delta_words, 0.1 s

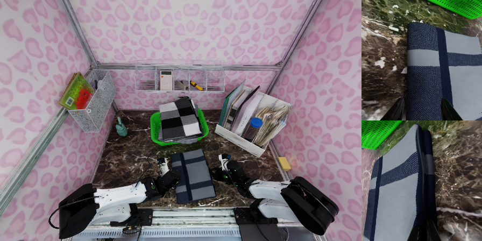R 170 854 345, -61 59 53, 74 66 13, 9. L -45 819 316, 27 70 66, 88 -46 13, 45. Camera 882, 0 76 65, 100 1 0

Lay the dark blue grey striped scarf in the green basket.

R left 1 away 2 tipaway 1 cw 1 close 9 L right 3 down 27 near 7 ccw 1 open 1
